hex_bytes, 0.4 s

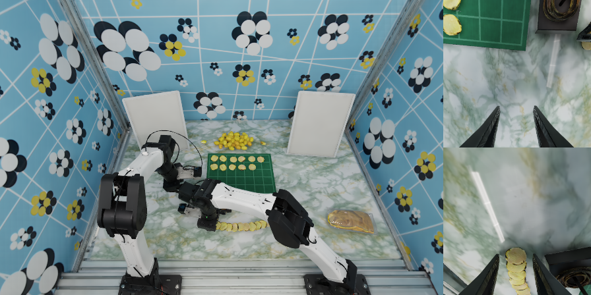R -52 864 324, -1 100 0, 23 0 97, 51. L -173 818 458, 25 97 2, 7 0 -100, 51. Camera 882, -1 78 62, 100 1 0

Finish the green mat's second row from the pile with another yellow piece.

8008008037E57F58077217FA7FF7F67F87FC80873A
